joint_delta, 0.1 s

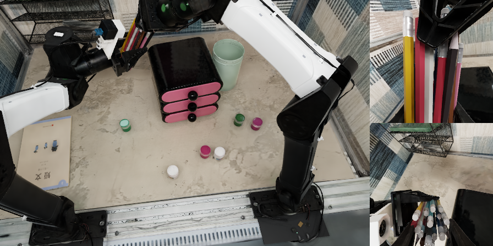R joints 40 108 127 -57 -4 25, 382 32 346, 54 56 -63, 42 -83 -37, 44. L joints -16 90 54 35 48 21, 396 66 274, 45 -89 -2, -85 -42 -32, 45. Camera -123 0 714, 51 -6 -86, -12 -99 0

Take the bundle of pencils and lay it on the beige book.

R500500500500500500461 L500500500499500500455
